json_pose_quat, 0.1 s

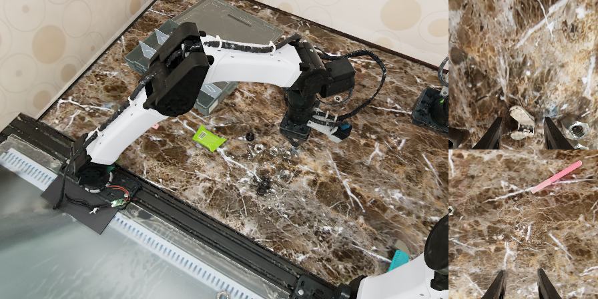R 416 -303 147, 41 0 -91, 1 -100 0, 31. L 334 -75 22, 1 -17 -98, -100 -3 -1, 42. Camera -93 -93 696, 40 22 -89, 48 -88 0
{"right": {"position": [0.416, -0.303, 0.147], "rotation": [0.002, 0.977, 0.004, 0.212], "gripper": 0.031}, "left": {"position": [0.334, -0.075, 0.022], "rotation": [0.058, 0.714, -0.694, 0.065], "gripper": 0.042}}

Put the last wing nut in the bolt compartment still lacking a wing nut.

{"right": {"position": [0.416, -0.302, 0.147], "rotation": [0.001, 0.977, 0.004, 0.212]}, "left": {"position": [0.334, -0.070, 0.016], "rotation": [0.058, 0.717, -0.692, 0.060], "gripper": 0.043}}
